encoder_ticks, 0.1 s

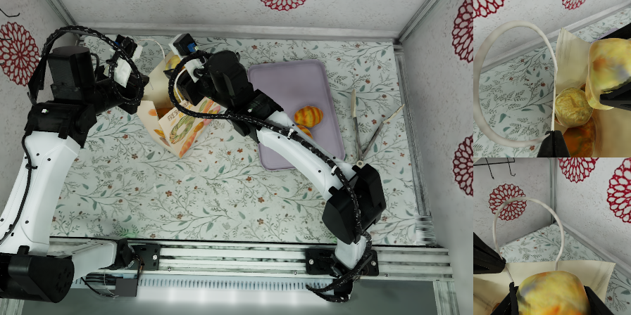R joints 42 117 101 -3 -11 -1, 429 138 287, 57 77 -28, 80 -59 -1, 51. L joints -3 82 76 -35 21 18, 401 221 275, 69 -41 -60, -53 -85 -2, 2. Camera 35 1 874, 29 0 -96, 2 -100 1
2523,3376,3197,2016,1927,2035,51,2014,2982,2914,1653,2292,2256,2

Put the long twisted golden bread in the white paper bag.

2527,3353,3162,2089,1918,2039,46,2014,2982,2914,1653,2291,2257,0
